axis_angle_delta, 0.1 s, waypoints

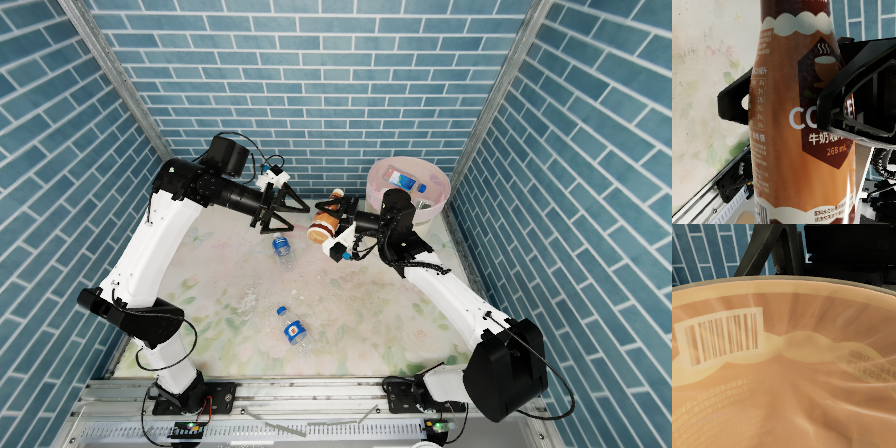R 344 -30 353, 31 95 -3, 4 2 100, 54. L 309 25 378, -1 -87 -50, -17 -49 86, 94. Camera -55 -60 797, 64 -1 -77, -1 -100 1

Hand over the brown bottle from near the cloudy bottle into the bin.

right position: -0.3 -3.8 0.7; rotation: 0.09 0.34 -0.94 2.0; gripper: 3.5
left position: 2.4 2.3 -0.3; rotation: 0.02 -0.99 -0.15 2.7; gripper: 9.4
